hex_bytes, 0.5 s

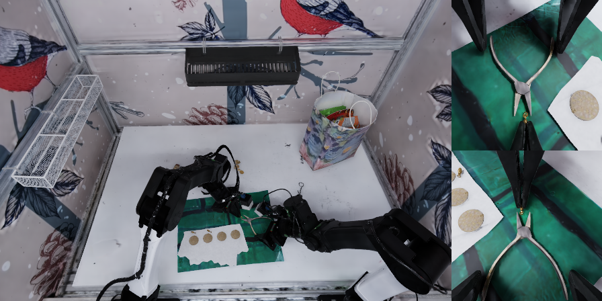R 125 867 375, -63 69 36, 50 0 86, 92. L 34 870 423, 56 76 -34, -49 -3 -87, 4. Camera 886, -1 77 64, 100 1 0

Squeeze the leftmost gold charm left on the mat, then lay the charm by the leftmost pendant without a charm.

7EC7F680C8047F580216D7FB7FF80B7FD7F87FDFE8
